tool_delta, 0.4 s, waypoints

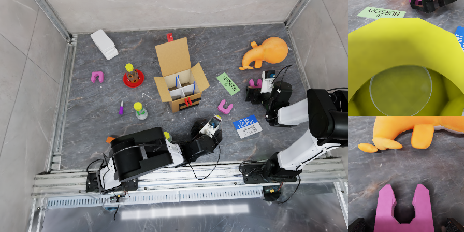R 371 790 416, -4 58 81, 100 1 4, 88. L 149 784 230, 54 46 70, 78 1 -62, 73. Camera 804, -1 94 34, 100 2 0

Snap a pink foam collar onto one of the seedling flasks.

R503498502501501499500 L506502504498500499501
